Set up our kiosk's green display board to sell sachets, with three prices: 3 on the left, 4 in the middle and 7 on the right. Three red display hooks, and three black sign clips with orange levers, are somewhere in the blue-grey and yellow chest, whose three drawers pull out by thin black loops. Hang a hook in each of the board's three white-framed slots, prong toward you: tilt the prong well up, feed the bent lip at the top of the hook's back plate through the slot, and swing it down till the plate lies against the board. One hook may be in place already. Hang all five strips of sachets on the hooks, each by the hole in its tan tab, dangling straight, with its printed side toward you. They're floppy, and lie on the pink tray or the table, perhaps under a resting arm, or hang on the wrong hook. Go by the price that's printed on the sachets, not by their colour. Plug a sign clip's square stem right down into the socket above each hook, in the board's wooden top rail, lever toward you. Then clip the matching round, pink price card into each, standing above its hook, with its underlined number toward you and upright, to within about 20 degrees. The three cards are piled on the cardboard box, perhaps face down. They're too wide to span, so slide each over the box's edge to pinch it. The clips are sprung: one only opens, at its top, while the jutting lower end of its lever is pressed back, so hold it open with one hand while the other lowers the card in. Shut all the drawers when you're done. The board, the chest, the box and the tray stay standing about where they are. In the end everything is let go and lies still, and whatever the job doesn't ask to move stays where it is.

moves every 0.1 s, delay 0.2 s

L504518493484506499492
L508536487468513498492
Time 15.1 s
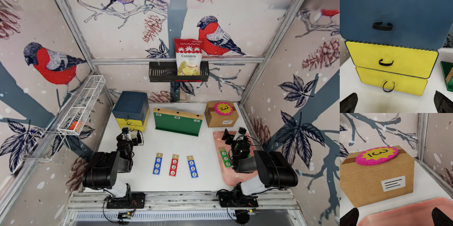C550 R603691369520515597597510478095 L434692368492517598600499509095

L506523488467515498485
L503507491471515499490
L502500490472515499484
L502495489473515498489
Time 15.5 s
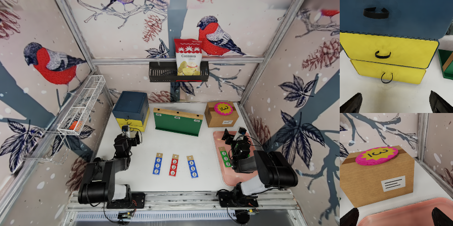C550 R603691369520515597597510478095 L433693367499534594600499501081

L497482495476513499479
L493471500480512499484
L491466517490508501489
L492469531497504502500
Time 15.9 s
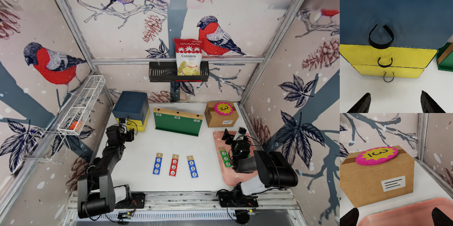C550 R603691369520515597597510478095 L430683370509552585600499491054

L500490534498503501500
L503500532499502500500
L504500520
L502496512
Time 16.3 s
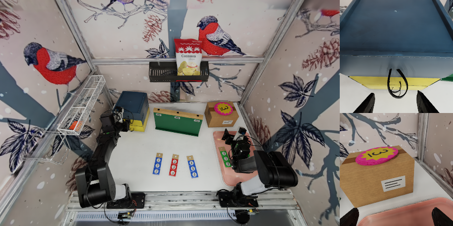C550 R603691369520515597597510478095 L427675379510554584599499488051

L499490507503500501500
L499488507504500501500
L499489507504500501500
L499490506503500501500
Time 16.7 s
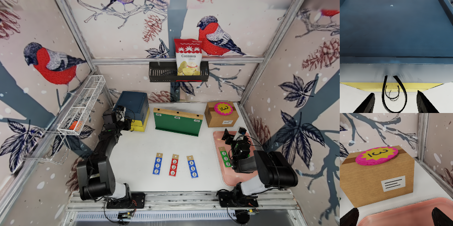C550 R603691369520515597597510478095 L428678382511556582599499487051

L499491505
L499495504
L500499502
L500502500
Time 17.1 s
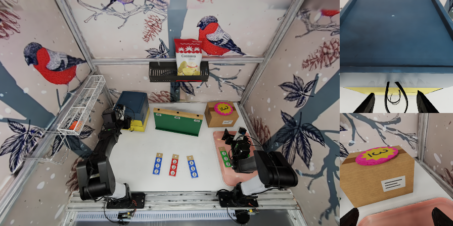C550 R603691369520515597597510478095 L428675383511553584599500487051

L501502499
hold
L500501499500500500468
L500501499500500500468
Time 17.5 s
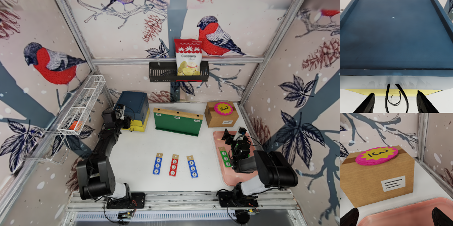C550 R603691369520515597597510478095 L428675383511553584599500487051

L500501499500500500483
L500501499500500500492
L500501499500500500492
L500501499500500500492
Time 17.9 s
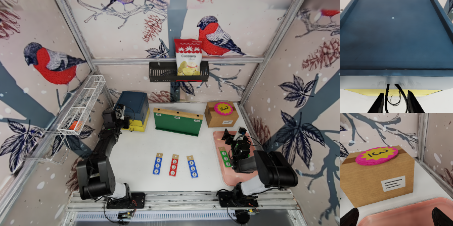C550 R603691369520515597597510478095 L428675383511553584599500487028

L500506485496501500490
L499511470492502500490
L500513466491503500490
L501514454489503500490
L501515449488503499490
L502515455489503499490
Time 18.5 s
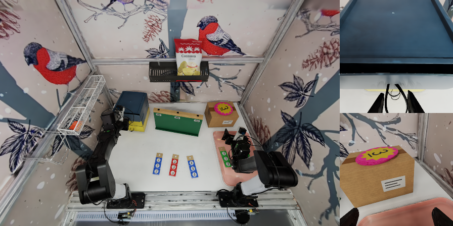C550 R603691369520515597597510478095 L427675379511555583599500487028

L503515452488504499490
L503515450488504499490
L504516456489504499490
L505516452489504499490
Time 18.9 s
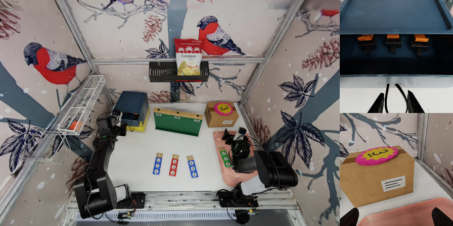C550 R603691369520515597597510478095 L426675368511558581599500486028

L506516452489504498490
L506516456489505498490
L506515458490504498490
L507514462490504498490
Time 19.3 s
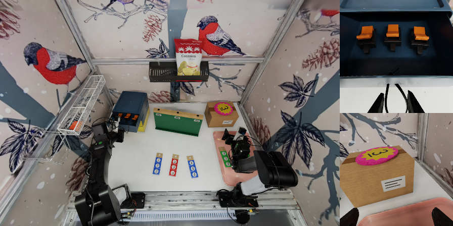C550 R603691369520515597597510478095 L425675358511561578599500486028

L507513464491504498490
L507513467492504498490
L508513474493504498490
L502507477496501499490
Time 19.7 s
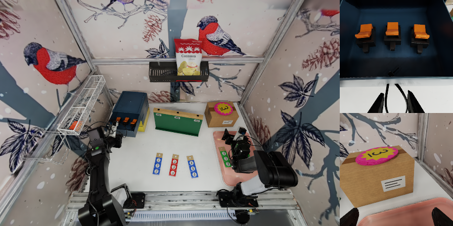C550 R603691369520515597597510478095 L424675350511564576599500486028

L496502478498498500490
L496502481
L497502486
L498502491
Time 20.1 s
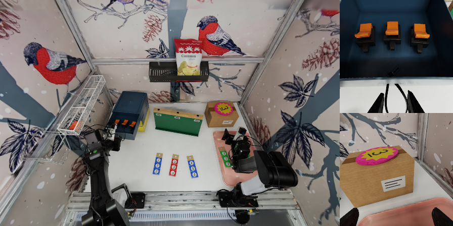C550 R603691369520515597597510478095 L423675345511565575599500486028

L498502493
L499502493
L499502494
L499502494
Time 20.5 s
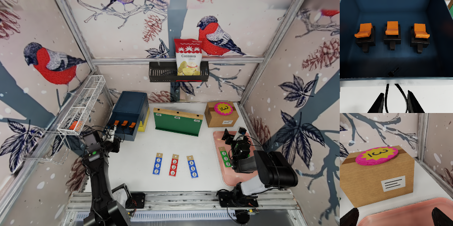C550 R603691369520515597597510478095 L423675343511565575599500486028

L499502496
L499502498
L499502499
hold
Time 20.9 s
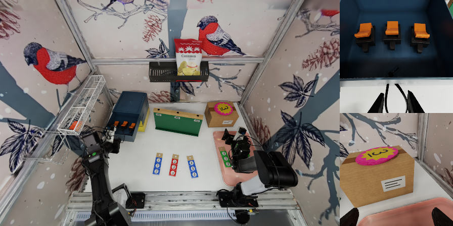C550 R603691369520515597597510478095 L423675342511565575599500486028

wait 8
L499501499499499500519
L499501499499499500519
L500501500500500500514
L505499502501503499500
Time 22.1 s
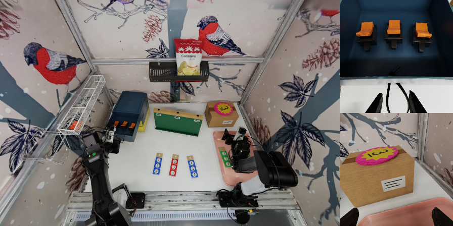C550 R603691369520515597597510478095 L422675342508566575599501488038

L506498502502504499500
L506497503502504500500
L506497503502504500500
L505497502502503500500
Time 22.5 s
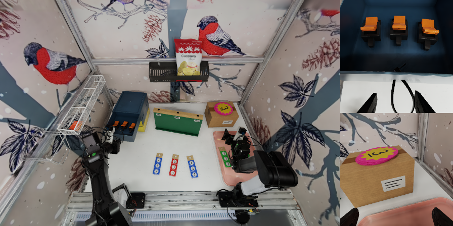C550 R603691369520515597597510478095 L421676341507567574600500490045

L507488490496502497500
L510479477490501495500
L504464481486497498500
L497456490484494501500
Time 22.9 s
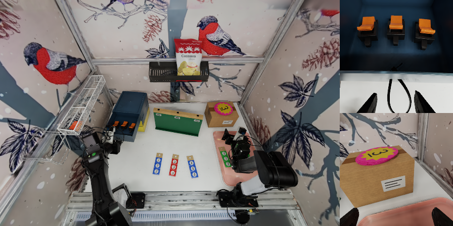C550 R603691369520515597597510478095 L422675340509568573599498489045

L494470509475494504500
L494485521468494505500
L497500529464495504500
L498506527464495505500
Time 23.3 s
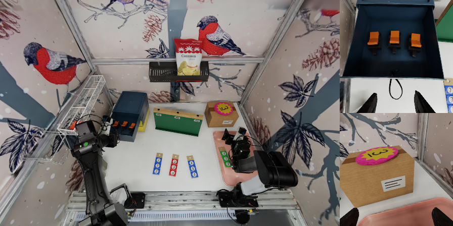C550 R603691369520515597597510478095 L423658342508575565599499489045

L499507530470496506500
L498504538476497506500
L496515543484498506500
L496526546491498505500
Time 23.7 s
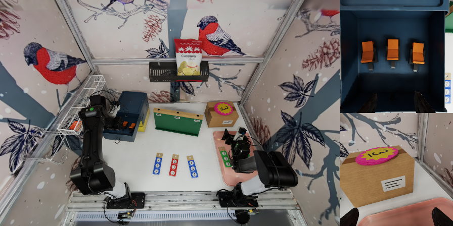C550 R603691369520515597597510478095 L425659359507592539599499487045

L498534522492499503500
L499533507494499502500
L497521500497498502500
L497513498498498502500
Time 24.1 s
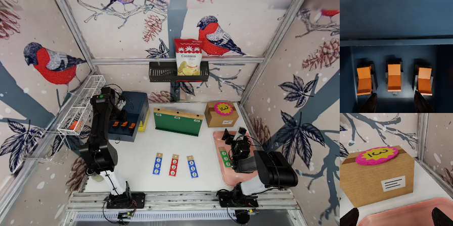C550 R603691369520515597597510478095 L426667372505596529599499485045

L496500501500498503500
L496497501501498503500
L496498499500498502500
L497498499500498502500
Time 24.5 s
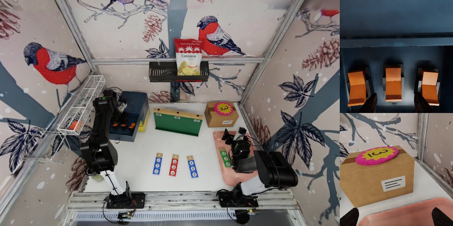C550 R603691369520515597597510478095 L426672372506596527599498485045

L497498499
L498498499
L499498499
L500498499
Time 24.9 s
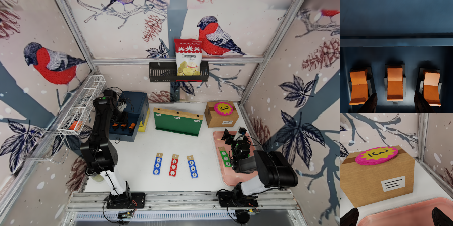C550 R603691369520515597597510478095 L425672372504596527599499487045

L500498499
L500498499
L500498499
L500498499
L500498499
L500498499
L500498500
L500498500
L500498500
hold
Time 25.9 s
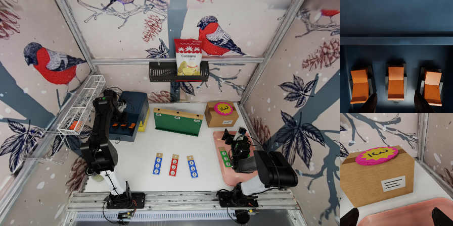C550 R603691369520515597597510478095 L425671371504596526599500487045

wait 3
L500504506502500501500
L499508512504499501500
L499514513504499501500
L499520511
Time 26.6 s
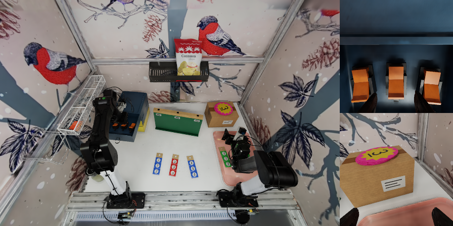C550 R603691369520515597597510478095 L425671372503596528599500487045

L500519507
L500517504
L500515502500500500500
L501515500499500500500
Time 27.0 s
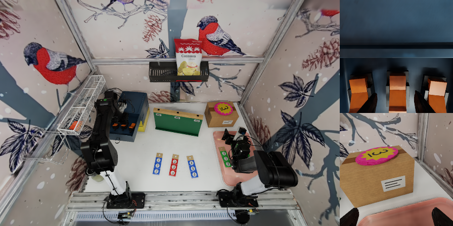C550 R603691369520515597597510478095 L425675374503596529599501487045

L501514499498500500500
L502514498
L502515497497500500500
L502513498
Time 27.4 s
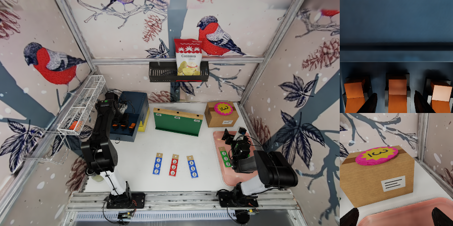C550 R603691369520515597597510478095 L425677374503596529599501487045

L501510499
L500509500
L500509499
L500509499
L500509499
L500508500
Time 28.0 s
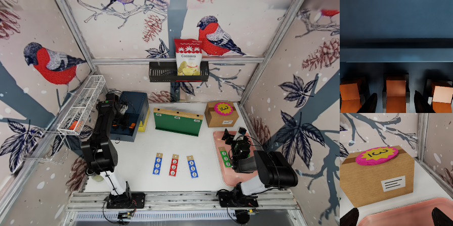C550 R603691369520515597597510478095 L425678373503596528599500487045

L500505501
L500503501
L500503500
L500502500
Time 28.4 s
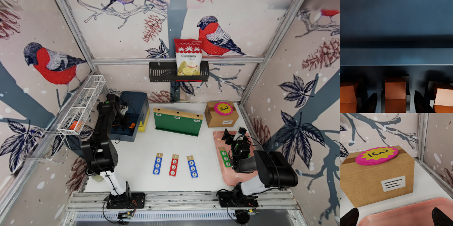C550 R603691369520515597597510478095 L425680373503596527599500487045

hold
L500501500500499500481
L500501500500500500481
L500501500500500500489
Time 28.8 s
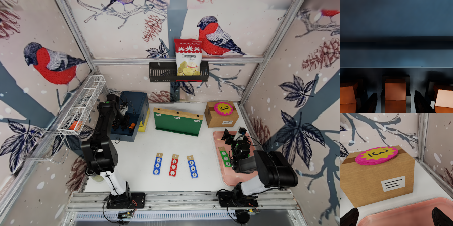C550 R603691369520515597597510478095 L425680373503596527599501487042

L500501500499500500493
L500501500500500500493
L500501499500500500493
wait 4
L501489484493500498490
L502477469487500497490
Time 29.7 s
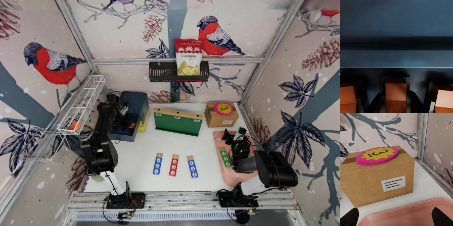C550 R603691369520515597597510478095 L425680373503596527599501487034

L502459473490499497490
L502448484495500498490
L504444509509499498490
L507444529520499498490
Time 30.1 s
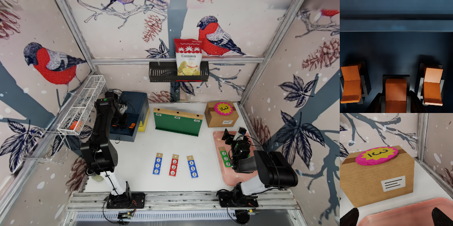C550 R603691369520515597597510478095 L426669369503597524599500488034

L520448539534499495490
L530447547545499494490
L541448537549500493490
L544439530552500492490
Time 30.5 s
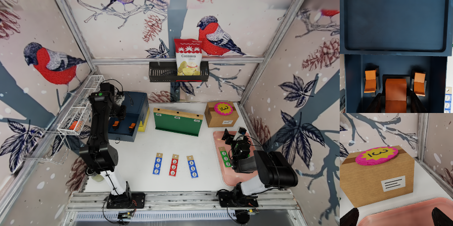C550 R603691369520515597597510478095 L428658375504591541599501489034

L541437525552499492490
L539438522551499492490
L536445520549499492490
L534448518548498493490
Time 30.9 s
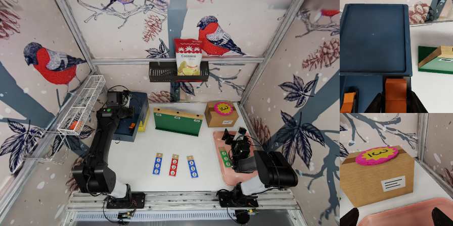C550 R603691369520515597597510478095 L443651378510569572599499487034

L530452515546498493490
L528452513545498493490
L525453509544498492490
L524453506543497492504
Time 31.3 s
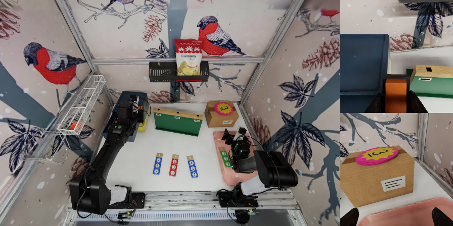C550 R603691369520515597597510478095 L456651379515541590599498484034

L523454503542498491500
L521453501541498491490
L519459501539498491490
L519468500536498492504
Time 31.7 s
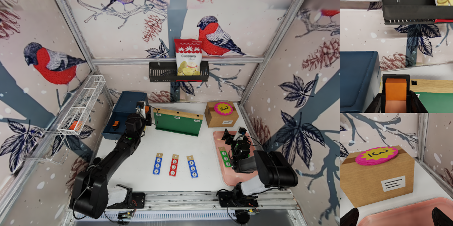C550 R603691369520515597597510478095 L466651380518513598598499482033

L522495503523500496500
L525518506512502500490
L516510505507501501490
L507497503507500501490
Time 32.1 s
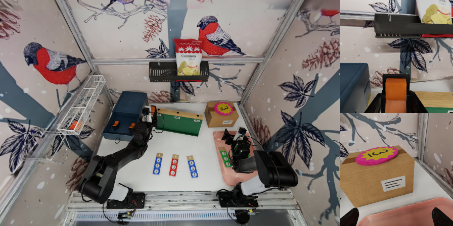C550 R603691369520515597597510478095 L474655381520492598598498480034

L499480501509499499504
L498477501509498499500
L498482502507499499490
L498484502507499500490
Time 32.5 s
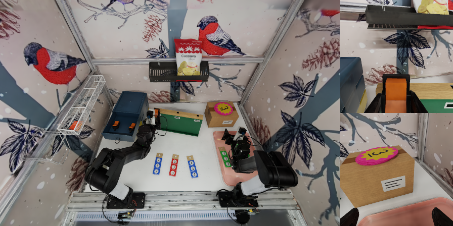C550 R603691369520515597597510478095 L478660381522492597598499478034

L499486502506499500490
L501489502504500500490
L501494502
L501496503
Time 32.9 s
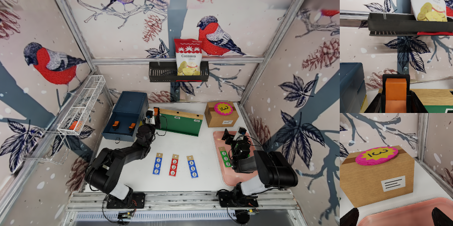C550 R603691369520515597597510478095 L477657381521488597598499479034

L501498502
hold
L501502501
L500503500
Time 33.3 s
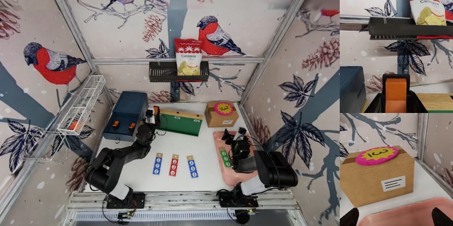C550 R603691369520515597597510478095 L478655382521486597598500479034

L500502500
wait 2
L500492507505499498490
L501483515512499497490
L502483523514499497490
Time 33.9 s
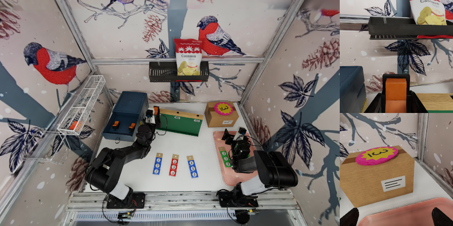C550 R603691369520515597597510478095 L478655382521486597598500479034

L500485526514498497490
L500488523512499498490
L501489520510499498490
L500497513507500499490
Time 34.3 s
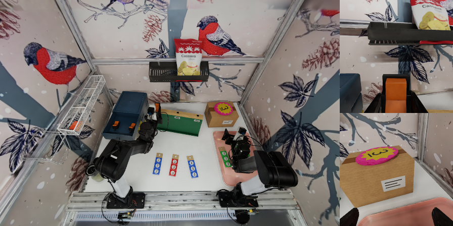C550 R603691369520515597597510478095 L479654390519477596598499481034

L499503507505500499490
L498505502503500500490
L499506501
L499505500501501500490
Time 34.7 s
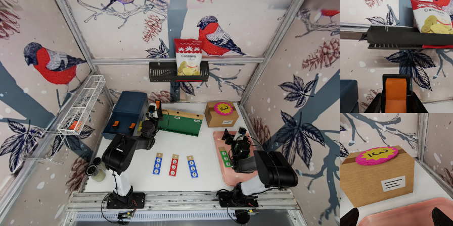C550 R603691369520515597597510478095 L480655395517472594598499482034

L499507501500501501504
L499509501499501501490
L499511501499500501493
L499512501498500501493
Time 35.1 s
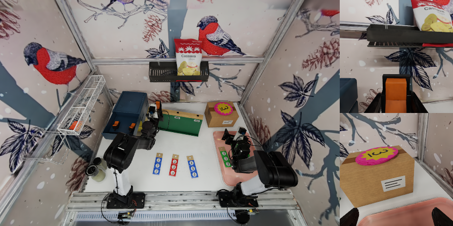C550 R603691369520515597597510478095 L480656395517471594598499481034

L499510501499500501493
L499507500
L498505499
L498504499
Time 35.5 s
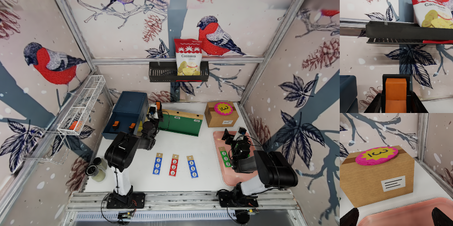C550 R603691369520515597597510478095 L480658396518473595598499481034

L498504499
L498504499
L498505499
L498505499
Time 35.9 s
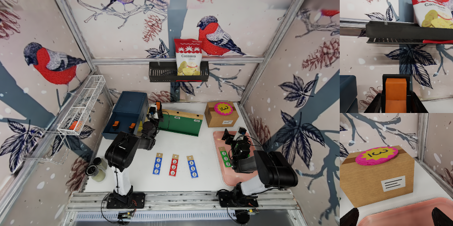C550 R603691369520515597597510478095 L480658396518472594598499481034

L499505499
L500504499
L501503500
hold
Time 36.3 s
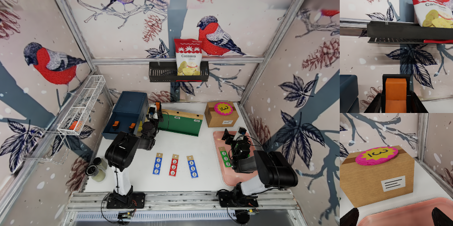C550 R603691369520515597597510478095 L479659396517472594598499482034

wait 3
L501501499
L501502498501501500490
L501505497
L501507497
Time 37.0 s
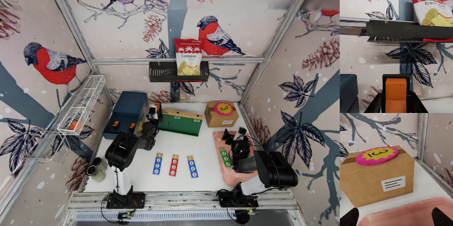C550 R603691369520515597597510478095 L479660396518473595598500481034

L501508498
L501509499
L501512500498500500490
L501513500
